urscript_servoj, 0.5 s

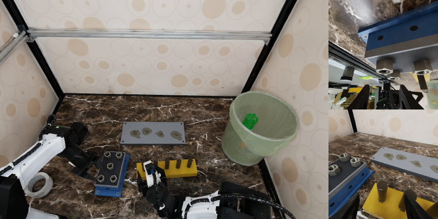R joints 72 87 23 43 45 14, 221 -10 116, 87 42 -26, 43 -90 0, 69. L joints -9 86 62 -76 30 -72, 196 187 120, -22 -48 -85, 91 -42 1, 44. Camera -99 -63 881, 65 -2 -76, 1 -100 3
servoj([1.2530, 1.5236, 0.4036, 0.7557, 0.7776, 0.2483]) # right
rq_move(69) # right
servoj([-0.1506, 1.5008, 1.0828, -1.3222, 0.5312, -1.2493]) # left
rq_move(137) # left

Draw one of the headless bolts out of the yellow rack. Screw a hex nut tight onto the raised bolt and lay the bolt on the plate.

servoj([1.2175, 1.6188, 0.4170, 0.8449, 0.7451, 0.2315]) # right
rq_move(164) # right
servoj([-0.1501, 1.5244, 0.9630, -1.1639, 0.5311, -1.2697]) # left
rq_move(139) # left
